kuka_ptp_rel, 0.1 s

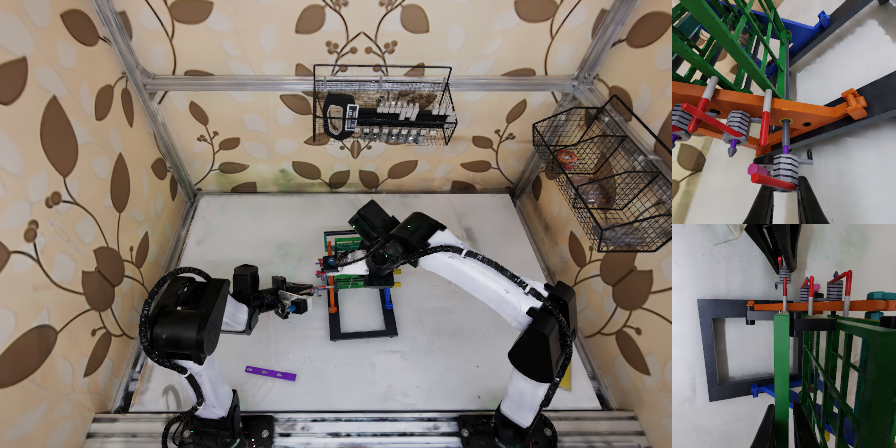R joints 46 105 101 -64 1 -50, 294 1 199, 26 27 -93, 96 6 28, 12. L joints -5 103 27 39 53 81, 325 141 61, 41 -85 -34, -71 -5 -71, 16. Camera -130 63 898, 63 0 -77, 0 -100 0

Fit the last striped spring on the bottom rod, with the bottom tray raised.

R: GRIP(11.0)
L: PTP_REL {A1 -0.32, A2 0.04, A3 0.05, A4 0.21, A5 -0.26, A6 -0.31}
L: GRIP(0.0)
